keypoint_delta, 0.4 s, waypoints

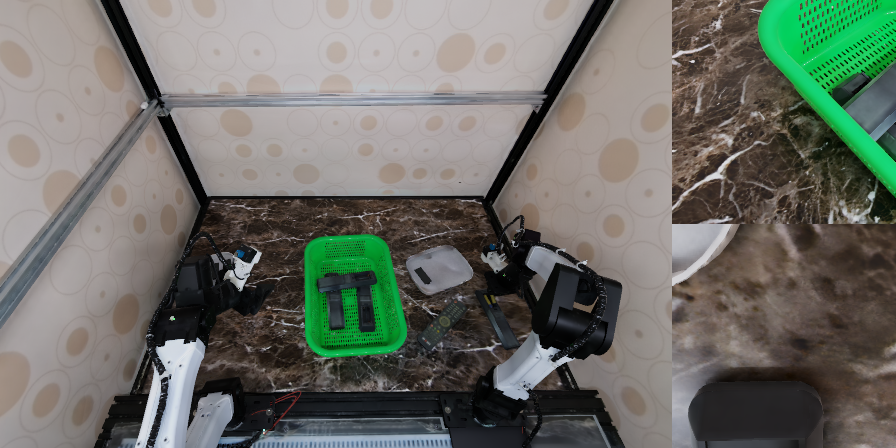R 484 834 444, -2 99 15, 99 0 17, 9. L -185 658 374, 45 57 68, 83 0 -55, 72. Camera 881, 1 76 65, 100 -1 0

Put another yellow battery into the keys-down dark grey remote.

R499507500508501493489502491 L501500500502499499495499503
